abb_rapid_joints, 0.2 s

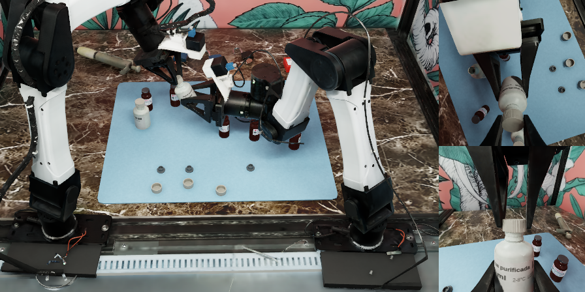R joints 38 117 39 77 -41 -1, 288 63 124, 20 98 -1, 98 -20 1, 37. L joints -24 101 93 -74 25 82, 292 93 177, -8 -43 -90, -95 31 -7, 23. Camera -576 -33 862, 69 2 -72, 3 -100 0
T_ROB_R: MoveAbsJ [37.5,116.7,39.1,77.1,-40.6,-1.1], vmax, fine, tool0;
T_ROB_R: g_MoveTo 37.2;
T_ROB_L: MoveAbsJ [-23.6,101.3,93.0,-73.8,24.8,82.5], vmax, fine, tool0;
T_ROB_L: g_MoveTo 22.9;

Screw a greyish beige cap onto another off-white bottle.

T_ROB_R: MoveAbsJ [37.4,116.4,39.0,76.4,-41.7,-0.3], vmax, fine, tool0;
T_ROB_R: g_MoveTo 0.0;
T_ROB_L: MoveAbsJ [-24.1,101.3,93.0,-74.2,24.1,111.1], vmax, fine, tool0;
T_ROB_L: g_MoveTo 0.0;
